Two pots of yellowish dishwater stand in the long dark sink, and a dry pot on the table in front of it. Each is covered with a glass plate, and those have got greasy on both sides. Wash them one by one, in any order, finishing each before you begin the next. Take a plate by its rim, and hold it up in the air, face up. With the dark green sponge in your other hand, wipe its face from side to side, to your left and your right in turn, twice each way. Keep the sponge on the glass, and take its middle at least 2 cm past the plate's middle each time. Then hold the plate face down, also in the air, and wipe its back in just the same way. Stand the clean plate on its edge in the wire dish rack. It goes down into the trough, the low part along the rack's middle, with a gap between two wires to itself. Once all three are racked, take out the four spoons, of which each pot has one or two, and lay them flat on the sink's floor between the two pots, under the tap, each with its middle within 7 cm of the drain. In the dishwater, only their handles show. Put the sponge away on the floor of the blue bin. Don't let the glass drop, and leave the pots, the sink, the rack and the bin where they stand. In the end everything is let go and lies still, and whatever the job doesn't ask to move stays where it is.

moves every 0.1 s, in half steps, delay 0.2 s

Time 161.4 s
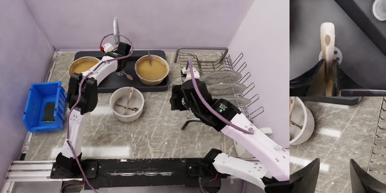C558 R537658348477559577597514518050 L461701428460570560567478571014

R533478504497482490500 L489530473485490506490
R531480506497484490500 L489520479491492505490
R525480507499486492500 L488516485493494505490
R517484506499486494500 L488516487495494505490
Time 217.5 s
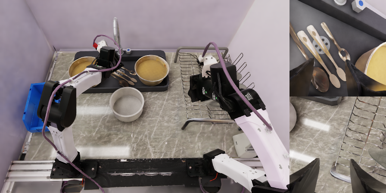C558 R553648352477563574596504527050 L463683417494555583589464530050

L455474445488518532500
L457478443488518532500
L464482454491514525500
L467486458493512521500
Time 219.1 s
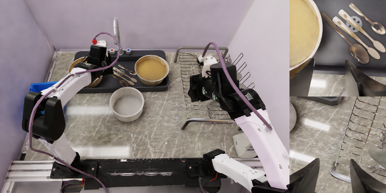C558 R553648352477563574596504527050 L452677403491563577599500512050

L486492486
L488490487
L491492495
L494498499
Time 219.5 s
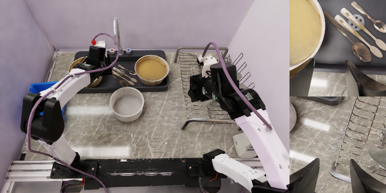C558 R553648352477563574596504527050 L450677402490563577599501512050

L498504500
L498504502
hold
hold
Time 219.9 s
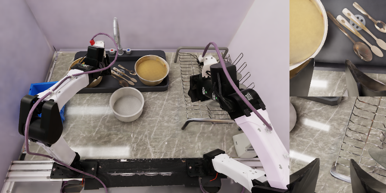C558 R553648352477563574596504527050 L449676401490562577599501512050

hold
hold
hold
hold
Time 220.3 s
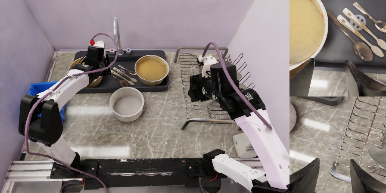C558 R553648352477563574596504527050 L449676401489562577599502512050

hold
hold
hold
hold
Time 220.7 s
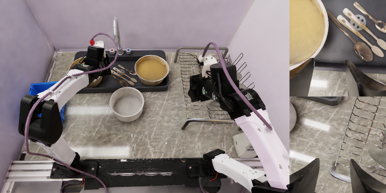C558 R553648352477563574596504527050 L449676401489562577599502512050

hold
hold
hold
hold
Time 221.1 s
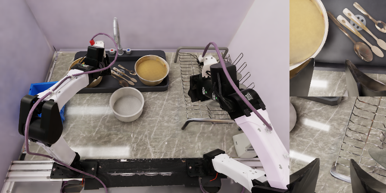C558 R553648352477563574596504527050 L449676401489562577599501512050

done
